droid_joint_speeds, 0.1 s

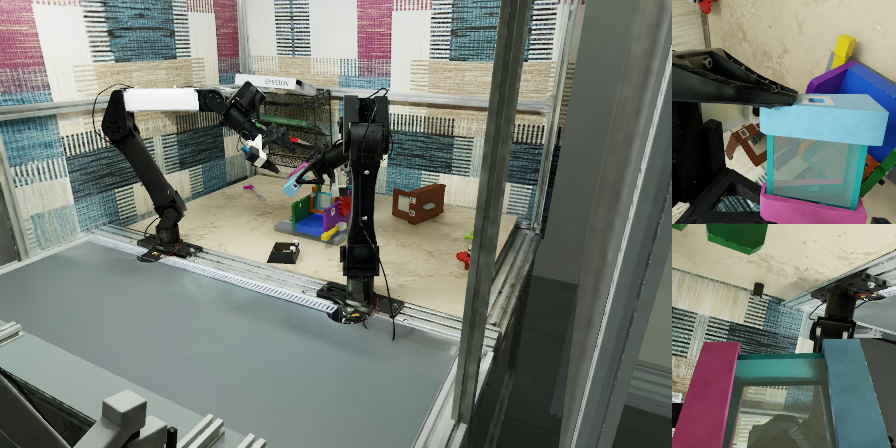R joints 30 86 71 -49 -56 106, 219 -22 215, -21 84 -49, -92 -34 -19, 87. L joints -52 66 66 -43 9 110, 193 27 252, 32 -67 -67, -13 67 -73, 74. Camera -864 -705 576, 82 44 -37, 47 -88 0

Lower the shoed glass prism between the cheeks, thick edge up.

[-0.05, 0.05, -0.02, 0.13, -0.08, -0.66, 0.21, 0.00, -0.02, -0.02, 0.02, 0.01, -0.01, 0.20]
